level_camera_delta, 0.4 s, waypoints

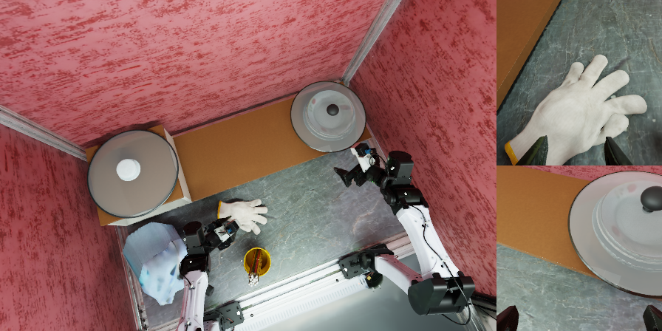R 346 868 248, -51 62 60, 77 1 64, 97. L -69 973 35, 60 58 54, 58 15 -80, 46. Camera 1064, -1 97 26, 100 1 0

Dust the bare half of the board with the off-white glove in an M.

R500500500500500500501 L508493509508510499499
